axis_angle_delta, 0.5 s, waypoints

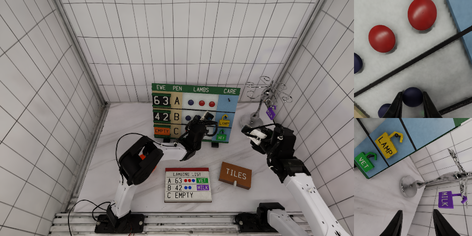R 316 -303 242, 90 -1 -44, 37 -50 78, 43. L 448 -53 180, 97 -18 -16, -24 -85 -47, 27. Camera -142 57 885, 65 0 -76, 0 -100 -1

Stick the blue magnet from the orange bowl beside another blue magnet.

right rotation: 0.90 -0.01 -0.43 0.1; gripper: 4.4
left position: 0.4 -0.2 -0.3; rotation: 0.36 0.07 -0.93 0.6; gripper: 4.4
